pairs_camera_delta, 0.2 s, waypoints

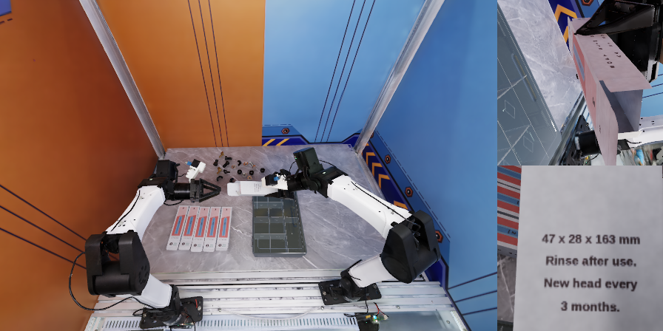R 69 88 757, -81 26 53, -7 -94 34, 48. L -113 90 723, 97 2 23, 22 -33 -92, 47. Camera 847, -3 -67 -74

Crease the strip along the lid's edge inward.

R: rotation rx=-0.1 ry=+0.5 rz=+0.0 grip=-12 | L: position x=+9 y=-8 z=-22 rotation rx=-1.4 ry=-4.4 rz=+0.1 grip=+1
